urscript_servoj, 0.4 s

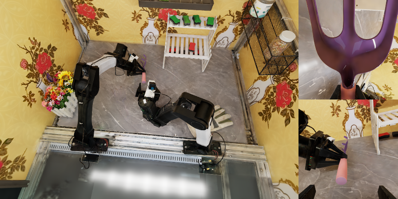R joints 64 109 41 57 60 24, 311 -2 137, 99 6 -10, 4 -97 -23, 79. L joints -18 130 98 -32 52 -36, 446 33 90, 3 -83 -56, 10 -55 83, 18. Camera -171 -36 897, 46 2 -89, 3 -100 -1
servoj([1.1131, 1.9014, 0.7181, 0.9868, 1.0456, 0.4115]) # right
rq_move(37) # right
servoj([-0.3075, 2.2609, 1.7119, -0.5601, 0.9078, -0.6326]) # left
rq_move(205) # left

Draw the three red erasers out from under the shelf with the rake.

rq_move(39) # right
servoj([-0.3312, 2.2094, 1.6801, -0.4693, 1.0045, -0.7671]) # left
rq_move(245) # left
